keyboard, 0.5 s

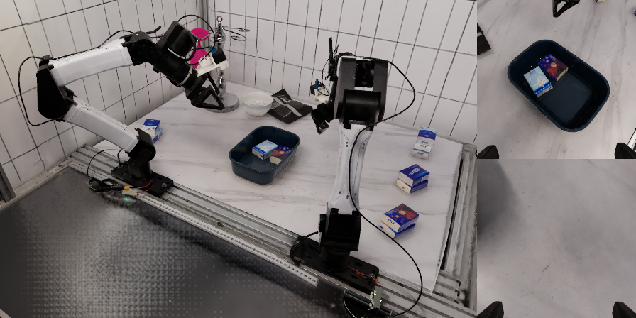R 297 600 996, 2 94 34, 88 -17 44, 80. L -57 471 927, 75 65 12, 16 0 -99, 88. Camera 718, 0 59 81, 100 -1 0

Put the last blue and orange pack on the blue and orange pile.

R> a67 f5 s2 k8 q11 l2
